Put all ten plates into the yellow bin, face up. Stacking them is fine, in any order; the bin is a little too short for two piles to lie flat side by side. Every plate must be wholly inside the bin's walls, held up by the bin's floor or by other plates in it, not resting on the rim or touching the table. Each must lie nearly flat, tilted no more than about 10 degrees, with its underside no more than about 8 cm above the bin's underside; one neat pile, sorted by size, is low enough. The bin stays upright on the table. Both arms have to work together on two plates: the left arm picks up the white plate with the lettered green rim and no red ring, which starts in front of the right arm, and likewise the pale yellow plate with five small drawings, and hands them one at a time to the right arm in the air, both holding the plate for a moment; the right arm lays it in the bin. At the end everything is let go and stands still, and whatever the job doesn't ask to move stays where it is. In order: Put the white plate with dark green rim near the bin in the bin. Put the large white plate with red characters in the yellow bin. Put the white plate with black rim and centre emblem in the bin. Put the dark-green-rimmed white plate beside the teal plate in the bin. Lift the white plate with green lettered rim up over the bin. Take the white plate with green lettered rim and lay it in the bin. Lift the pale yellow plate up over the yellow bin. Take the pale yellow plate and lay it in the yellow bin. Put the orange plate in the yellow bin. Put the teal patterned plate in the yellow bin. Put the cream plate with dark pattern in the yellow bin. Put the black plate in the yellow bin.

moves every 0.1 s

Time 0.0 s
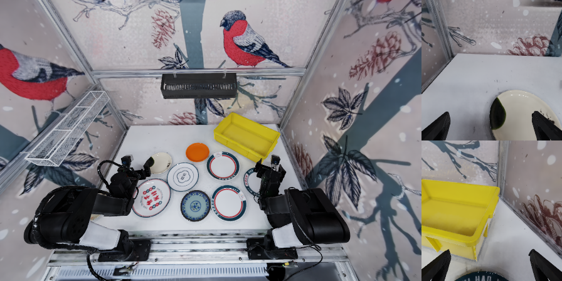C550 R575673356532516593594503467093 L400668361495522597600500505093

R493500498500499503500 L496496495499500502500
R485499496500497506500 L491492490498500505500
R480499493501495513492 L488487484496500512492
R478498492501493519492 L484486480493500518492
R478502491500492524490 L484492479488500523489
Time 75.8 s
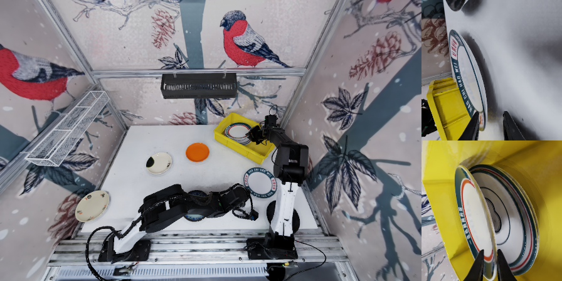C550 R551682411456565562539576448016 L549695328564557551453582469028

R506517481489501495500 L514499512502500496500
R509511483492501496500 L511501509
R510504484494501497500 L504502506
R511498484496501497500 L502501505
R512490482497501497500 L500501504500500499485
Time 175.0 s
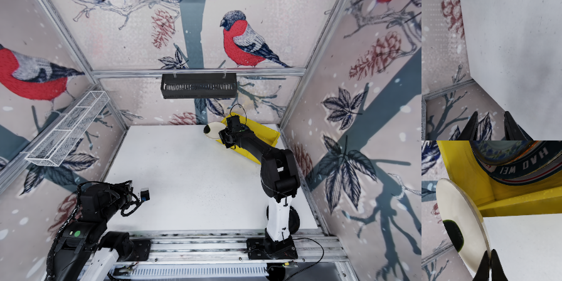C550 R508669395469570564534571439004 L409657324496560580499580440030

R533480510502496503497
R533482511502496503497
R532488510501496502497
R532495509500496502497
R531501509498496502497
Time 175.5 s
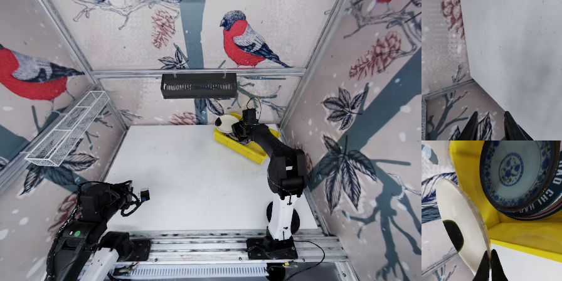C550 R527663403471567569531574441004 L409657324496560580499580440030

R531505509497496502497
R531507510496495501497
R531508509496495501497
R526515507495494500497
R520521503495494500497
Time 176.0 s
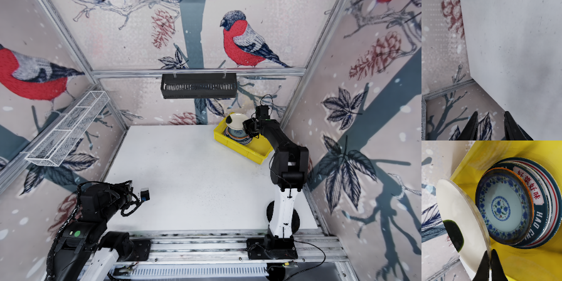C550 R542665410474568568531573439004 L409657324496560580499580440030

R511521500495493501497
R503522497495493502497
R498518496496493502497
R496515496497494502497
R496512497498495502497
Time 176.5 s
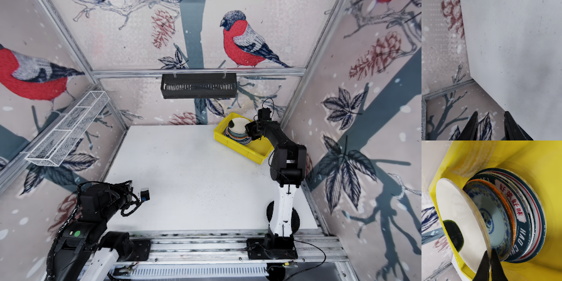C550 R547674411474572564534569436004 L409657324496560580499580440030

R496509497499496503497
R496507497499496503497
R496508498500496503497
R496510498500496503497
R495513497499496503497
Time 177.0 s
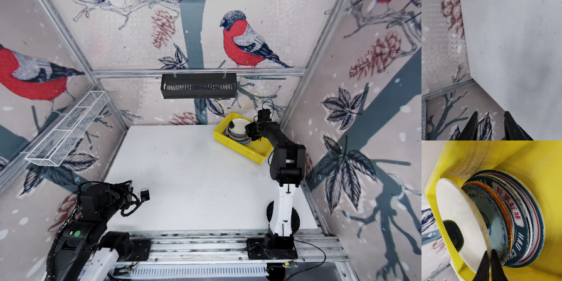C550 R548676412474573564534568436004 L409657324496560580499580440030

R495514496499496503497
R494512494498496503497
R494511493498496503497
R494509494498496503497
R494509494498496503497
R494509493498496503497
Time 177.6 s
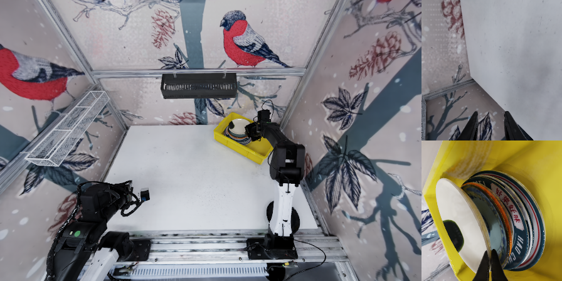C550 R548677412474572564535569436004 L409657324496560580499580440030

R494508493498496503497
R495507494498497503497
R497504496499498502497
R498502498
hold
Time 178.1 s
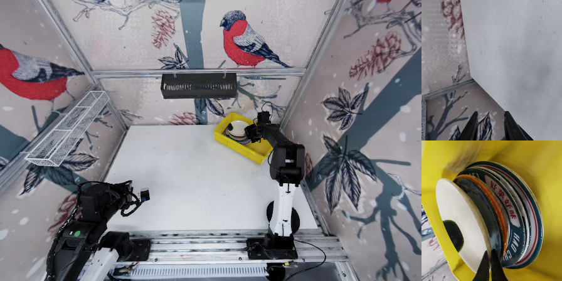C550 R547679410470573562535568436004 L409657324496560580499580440030

hold
hold
hold
R500499500500500500514
R500499500500500500513
R500499500500500500510
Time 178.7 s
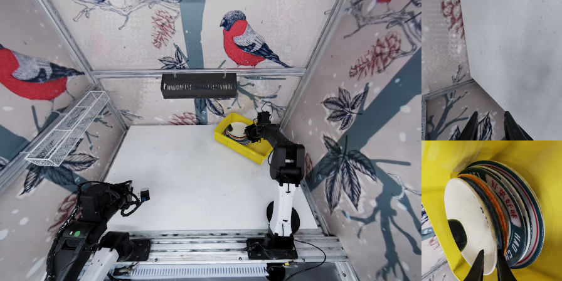C550 R547679411470572562535569436016 L409657324496560580499580440030

hold
hold
hold
R500500500497500498500
R500500500494500496500
R501499499494500496500
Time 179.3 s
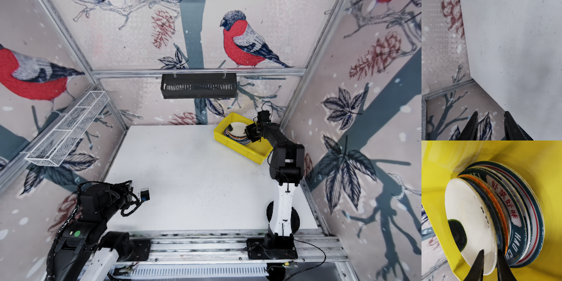C550 R547679411470573561535568435016 L409657324496560580499580440030

R503499496495501497500
R505499491496501498500
R506496490497501498500
R507491488
R507487486
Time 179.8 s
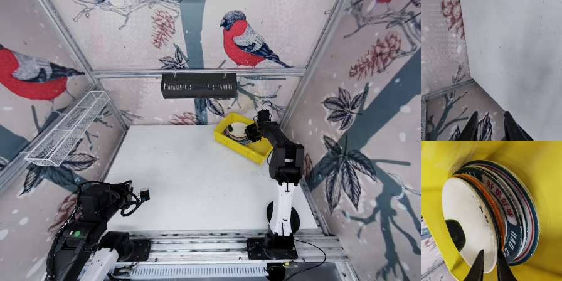C550 R547679409471576558536565433016 L409657324496560580499580440030

R508477483
R508465483
R506449474
R504439466
R502444458501500496500
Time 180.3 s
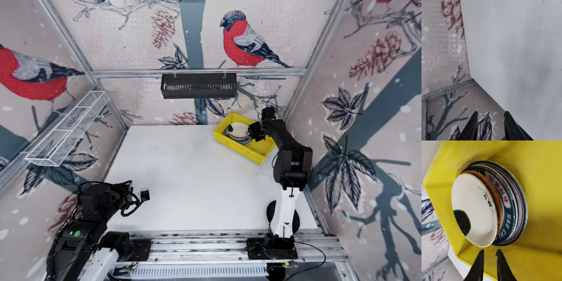C550 R549670404471576558536565433016 L409657324496560580499580440030

R502452455502499494500
R503471452504498488500
R503485451506498483500
R505493454508498477500
R505492460511497474500
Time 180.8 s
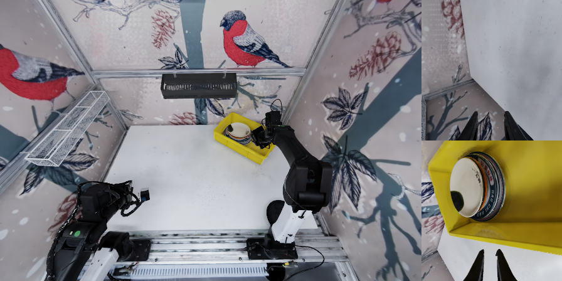C550 R550661383479577561548562438016 L409657324496560580499580440030

R506490465512496471504
R509491466512497470500
R511493466509498469500
R511495466507498469500
R512497466504499468500
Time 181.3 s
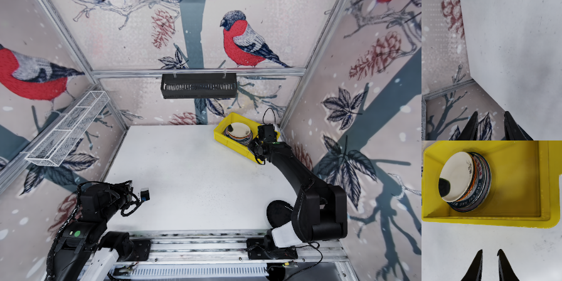C550 R550662367498575566571547449020 L409657324496560580499580440030

R513500464502499468500
R514503462500500468500
R515504461498500469500
R516505461495500469505
R516506460493501469505
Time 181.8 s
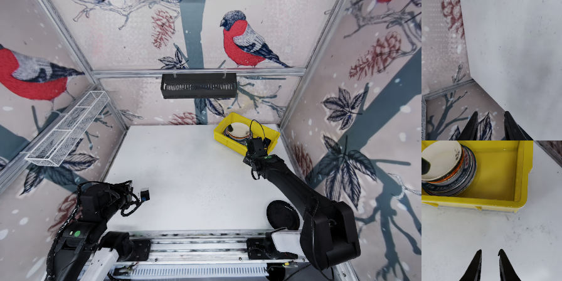C550 R551666355516573566586523454022 L409657324496560580499580440030

R517509457490501469500
R517510454487501470500
R519510453485502471500
R519510453484502472500
R519512452482502473500
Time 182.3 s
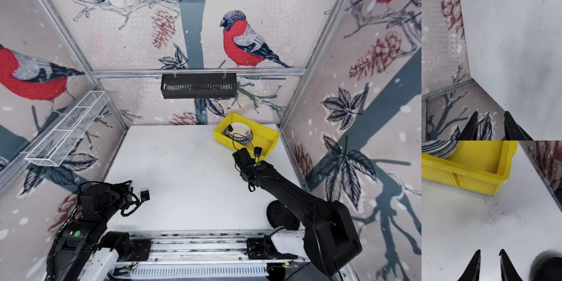C550 R552670339537575556590486459024 L409657324496560580499580440030

R519515451480502473500
R520515450478501474500
R520513450477501475500
R520511450476501477505
R519510451476500478505
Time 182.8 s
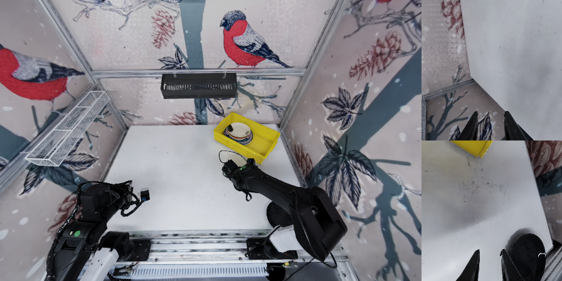C550 R553677324552577537585457470028 L409657324496560580499580440030

R518508451475500481500
R517507450473499483500
R516508449472500486500
R515508449473500488500
R514504457479500490500
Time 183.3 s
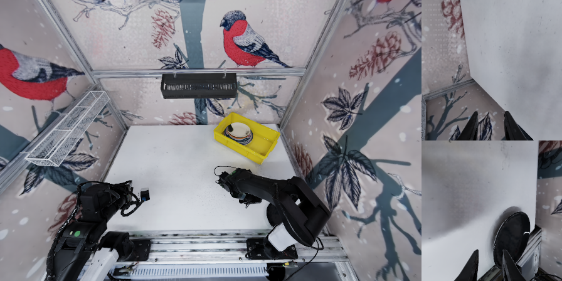C550 R555682310561578516580441488029 L409657324496560580499580440030

R513501462484500491500
R512499467488501492500
R512498469490501492500
R513497472491501492500
R513495478493501492500
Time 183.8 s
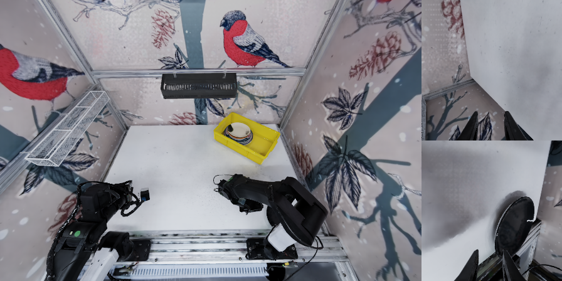C550 R555685302561579509579439495029 L409657324496560580499580440030

R513494480494501492500
R513493481496501492500
R513494480496501492500
R513494481496501492500
R512493482497501493500
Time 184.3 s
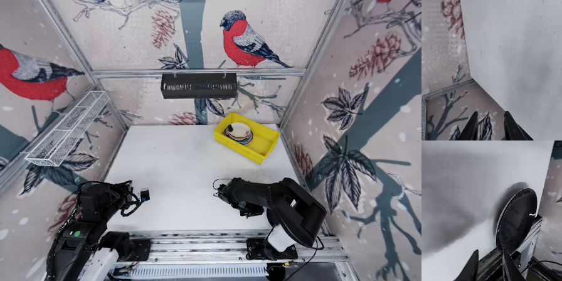C550 R555687298562578507579438496029 L409657324496560580499580440030

R512492485497501493500
R511491488498500493500
R511490491498501493500
R512490491498500493500
R512490491498500493500
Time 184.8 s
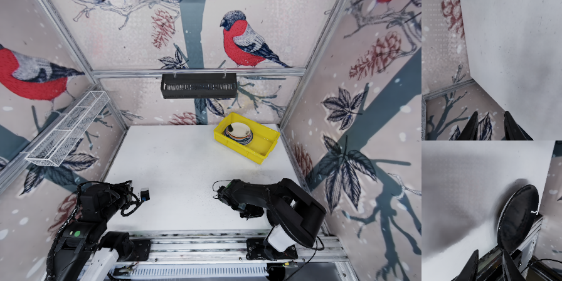C550 R555687297562578507578438496029 L409657324496560580499580440030

R512490492498500493500
R511490493498500494500
R510491494498500494500
R508492496499499495500
R505494498499499497500
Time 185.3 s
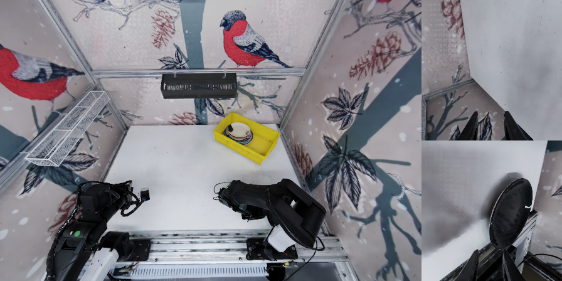C550 R557685295566575504575434496029 L409657324496560580499580440030

R503496500
R501498502
R500500502
hold
hold
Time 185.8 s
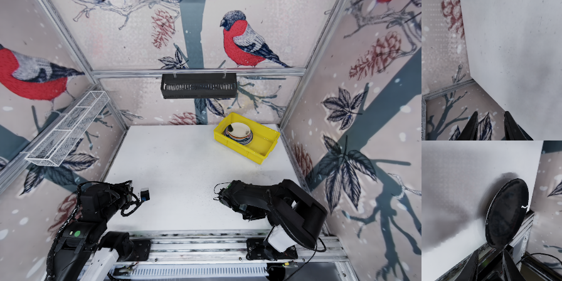C550 R558684295567574505575433497029 L409657324496560580499580440030

hold
hold
hold
hold
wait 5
R505508500
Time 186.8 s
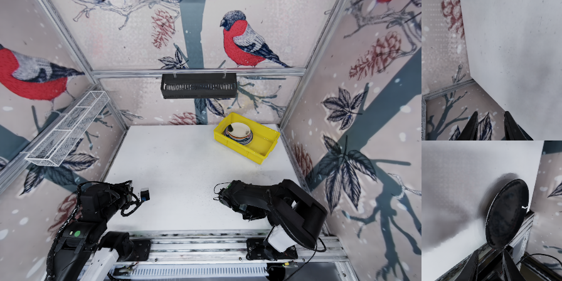C550 R558684295566575505575434498029 L409657324496560580499580440030

R512515500
R517520499
R517520499
R514518502
R514515503
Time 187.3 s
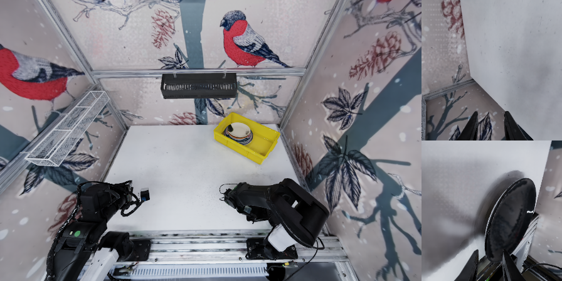C550 R563690294566575504575434497029 L409657324496560580499580440030

R513512502
R511510502
R506508502
R503506501
R501506500501499499484
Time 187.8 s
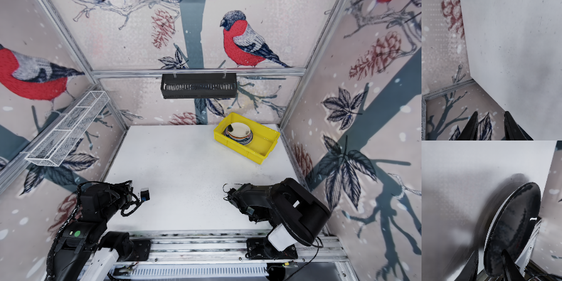C550 R566693295566575505576435497025 L409657324496560580499580440030

R501506499500499499484
R502505498500500499479
R503504498500500499487
R503502498
R503502498
R502502498
R502495498
R502488498500500498497
R503474500500501497497
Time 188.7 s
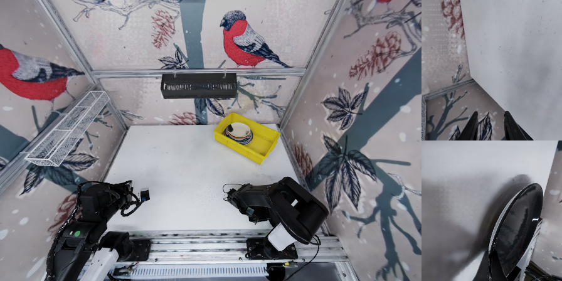C550 R566694295566575506575434497004 L409657324496560580499580440030

R505460501500501496497
R514456510500500496497
R525457516499500495497
R525468511497499494497
R516479506495496494497
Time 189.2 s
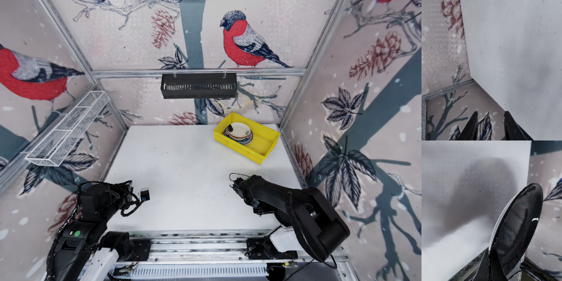C550 R570683300566575505575434492004 L409657324496560580499580440030

R507487501496495495497
R504490501497496496497
R503491501499498497497
R503491502499498497497
R502493502
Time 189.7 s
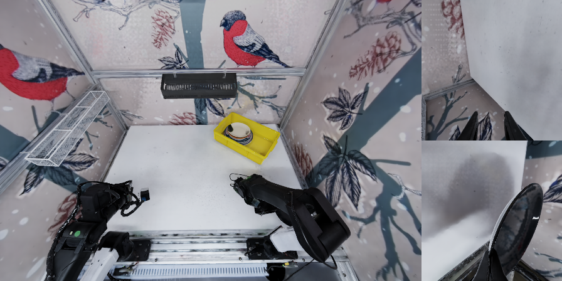C550 R572681300568573505573432496004 L409657324496560580499580440030

R501495501
R501498500
hold
hold
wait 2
R497493513501497501497
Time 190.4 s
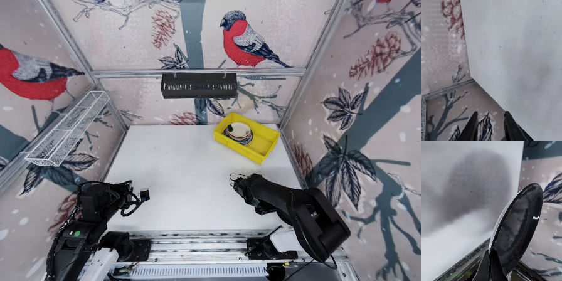C550 R572680300569572505572431497004 L409657324496560580499580440030

R495485526501493502497
R494483530501492502497
R496482533500485501497
R497483532498480500497
R496482536499475499497
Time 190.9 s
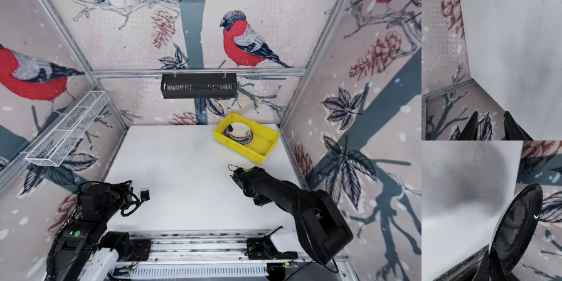C550 R570673311566574516573433509004 L409657324496560580499580440030

R494481542501473500497
R492483545501471500497
R492483548502471500497
R490484551503470500497
R489484553504470500497
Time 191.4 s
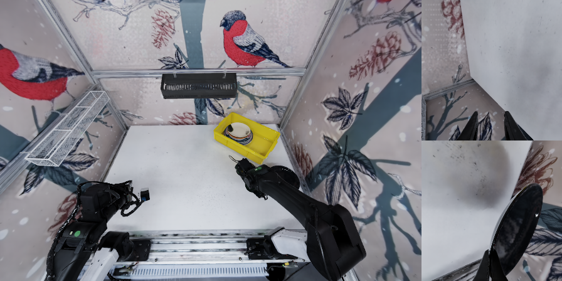C550 R569667325557574535566433535004 L409657324496560580499580440030

R487484556504470500497
R486485557505470501497
R483486559505469503497
R481486560506468505497
R479485562507467506497
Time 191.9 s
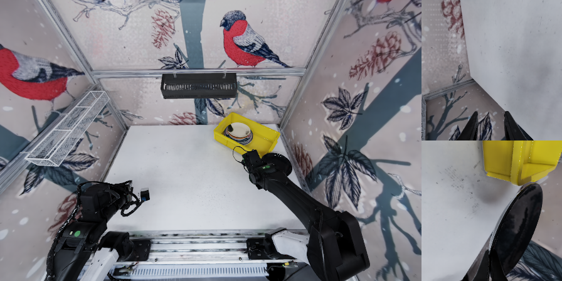C550 R569665340545575548549434558004 L409657324496560580499580440030

R477484564508466506497
R476484566509466506497
R475486567509465506497
R475487566509465506497
R475486566510465506497
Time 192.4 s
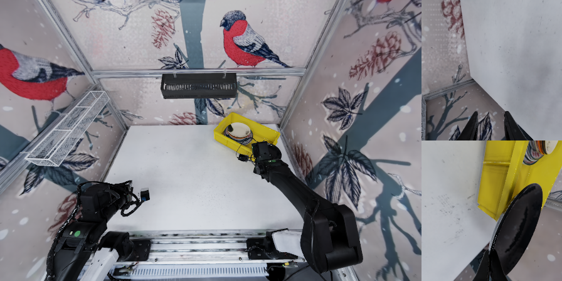C550 R566665357525579557528438573004 L409657324496560580499580440030

R474484566511464506497
R474483566512464506497
R474482565512464506497
R475481564512464506497
R475481563512464506497
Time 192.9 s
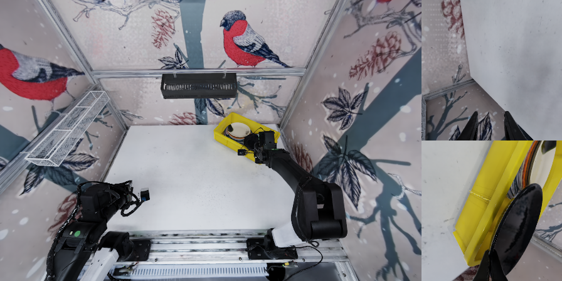C550 R563665375501580560503440580004 L409657324496560580499580440030

R475481561512464506497
R475482560511464506497
R475484557510463506497
R475487556509468506497
R476491554507473506497
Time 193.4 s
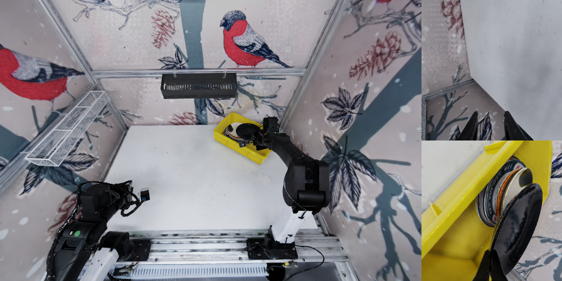C550 R558663396480579558478439576004 L409657324496560580499580440030

R476494551505478505497
R478501547504484505497
R481507540503488505497
R484509531503492505497
R484512524503493505497
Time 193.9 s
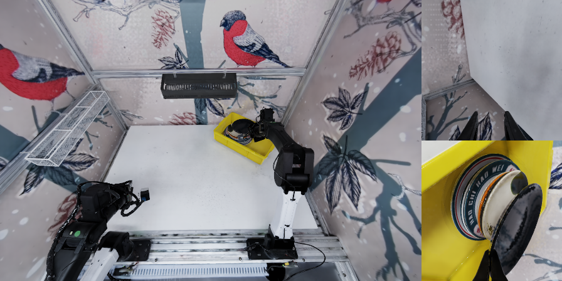C550 R556667410474581553470441575004 L409657324496560580499580440030

R484510520504493505497
R486508520505494505497
R488506520506495505497
R489503519507495505497
R489502518507495505497
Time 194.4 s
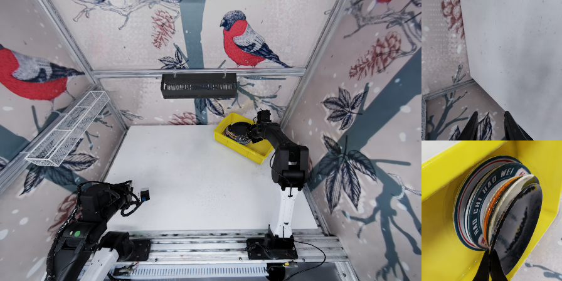C550 R555673411474583549469445577004 L409657324496560580499580440030

R489501518508495505497
R489501518508495505497
R489502518509495505497
R489503518508496505497
R489503517508496505497
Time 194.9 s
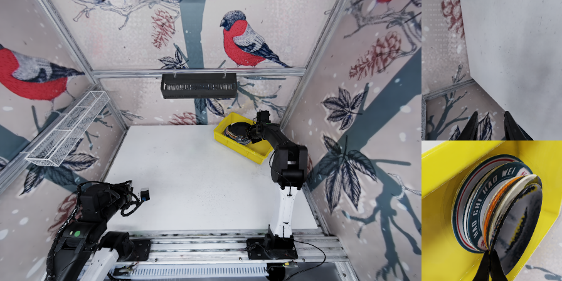C550 R554674412474583550468444577004 L409657324496560580499580440030

R490502515507496505497
R490501514507496505497
R491501514507496506497
R491501514507496506497
R491500513507496505497
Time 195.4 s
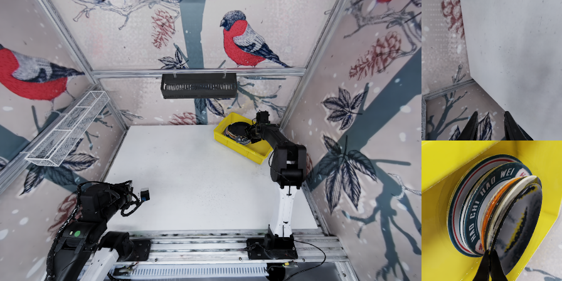C550 R554675414473582551468443576004 L409657324496560580499580440030

R492498510506496504497
R495496507505498503497
R497494505504498502497
R499496503
R500497501
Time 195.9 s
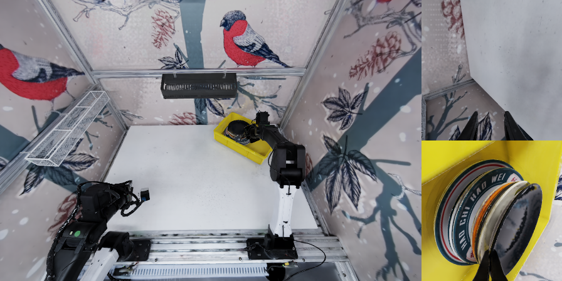C550 R551675416468578554468438571004 L409657324496560580499580440030

hold
hold
hold
R501500499499501500514
R501500499499501500513
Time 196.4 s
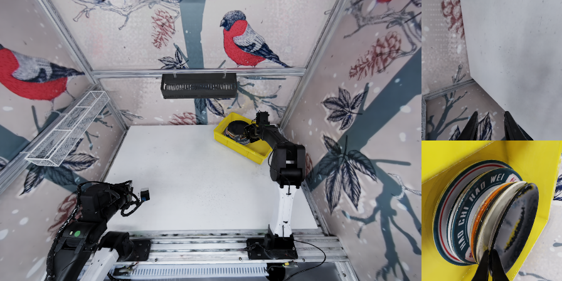C550 R551675416467578554468437571011 L409657324496560580499580440030

R501500499499501500511
hold
hold
hold
R501500499496501498500
R501500500492501496500
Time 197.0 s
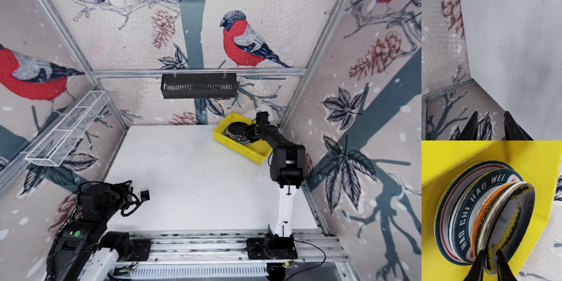C550 R551675416468579553468439572016 L409657324496560580499580440030

R502499499493501496500
R502501497495500497500
R502503490495500498500
R503500489497500498500
R504494489
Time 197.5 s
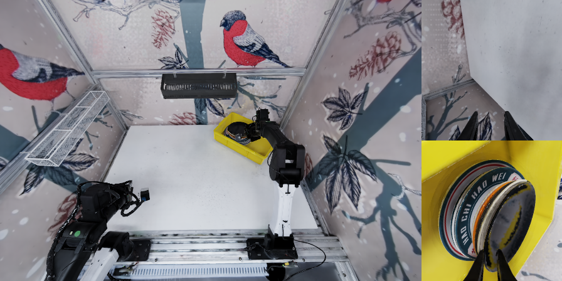C550 R552674415469582549468443576016 L409657324496560580499580440030

R506489487
R506477486
R506468484
R506454475502499498512
R506448464501500498512
